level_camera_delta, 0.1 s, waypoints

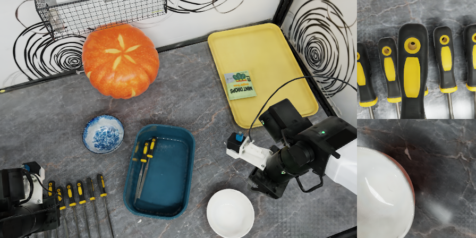R 177 633 134, -29 95 -11, 58 26 77, 26. L -314 682 78, -5 97 25, 98 0 19, 4. Camera 754, 0 90 43, 100 0 0

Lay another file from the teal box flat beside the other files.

R500500500499502501501 L464505487505495501496
